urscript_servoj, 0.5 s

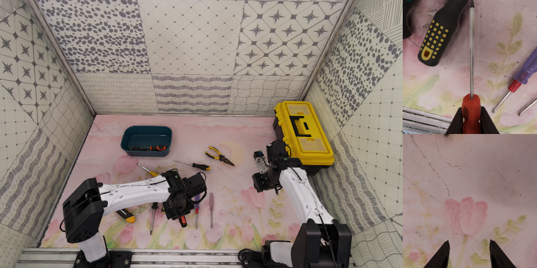R joints 0 75 57 -59 -3 -16, 257 -295 113, 22 6 -97, 26 -97 0, 50. L joints -61 101 73 -62 -1 -84, 153 30 68, -1 0 -100, 39 -92 0, 21. Camera -119 -42 902, 63 -1 -78, 0 -100 1
servoj([-0.0060, 1.3101, 0.9911, -1.0214, -0.0580, -0.2743]) # right
rq_move(117) # right
servoj([-1.0618, 1.7665, 1.2732, -1.0790, -0.0209, -1.4711]) # left
rq_move(198) # left

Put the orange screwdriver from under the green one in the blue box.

servoj([-0.7527, 1.7674, 1.3903, -1.0931, -0.0038, -1.4369]) # left
rq_move(248) # left
